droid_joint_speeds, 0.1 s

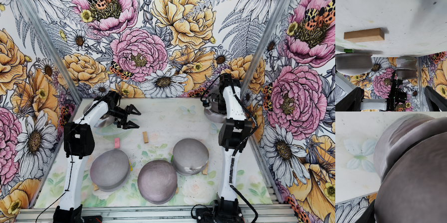R joints -11 139 143 -79 12 -91, 507 -433 144, 21 -25 -94, 95 -15 26, 49. L joints -11 146 132 -64 57 -104, 486 65 105, -6 -84 -54, 100 -6 -1, 93. Camera -121 -67 862, 66 -4 -75, -6 -100 0

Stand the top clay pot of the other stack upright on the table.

[0.02, 0.02, 0.04, -0.02, 0.05, 0.00, 0.54, 0.00, 0.00, 0.00, 0.00, 0.00, 0.00, 0.00]
